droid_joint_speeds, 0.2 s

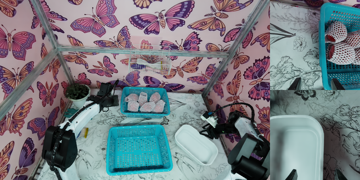R joints -31 109 82 -65 -36 -78, 344 -400 114, 28 53 -80, 74 -65 -17, 51. L joints -15 107 89 -31 1 -20, 486 171 184, 63 -19 -75, 0 -97 25, 43. Camera -43 31 870, 68 1 -73, 4 -100 3

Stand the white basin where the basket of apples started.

[-0.10, 0.08, 0.09, -0.09, 0.01, -0.05, 0.45, 0.00, 0.00, 0.00, 0.00, 0.00, 0.00, 0.54]
